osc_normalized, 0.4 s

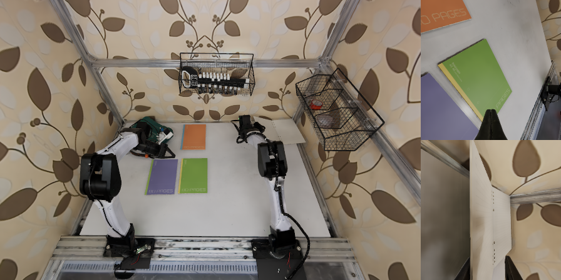R 613 -332 69, 57 -69 -44, 5 -50 86, 34. L 376 156 135, 6 -76 -65, -45 -60 66, 0. Camera -142 -38 884, 64 1 -77, 1 -100 -1

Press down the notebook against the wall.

[0.002, 0.001, 0.001, 0.000, 0.000, 0.000, 0.31, 0.000, 0.000, 0.000, 0.000, 0.000, 0.000, 1.00]
